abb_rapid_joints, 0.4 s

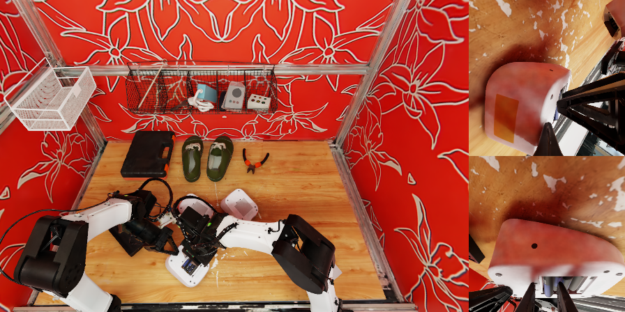R joints 61 111 75 -32 -16 97, 176 95 56, -6 44 -90, -56 -76 -33, 20. L joints -11 94 50 -57 44 15, 192 146 67, -27 -66 -70, -25 -65 71, 0. Camera -110 -45 873, 67 0 -75, 0 -100 0
T_ROB_R: MoveAbsJ [61.2,111.3,75.0,-32.2,-16.2,96.7], vmax, fine, tool0;
T_ROB_R: g_MoveTo 20.4;
T_ROB_L: MoveAbsJ [-11.0,94.1,49.6,-57.2,44.0,15.1], vmax, fine, tool0;
T_ROB_L: g_MoveTo 0.0;

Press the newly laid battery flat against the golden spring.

T_ROB_R: MoveAbsJ [65.3,108.2,73.7,-32.1,-11.1,100.7], vmax, fine, tool0;
T_ROB_R: g_MoveTo 20.8;
T_ROB_L: MoveAbsJ [-11.0,94.6,48.9,-56.3,41.5,15.1], vmax, fine, tool0;
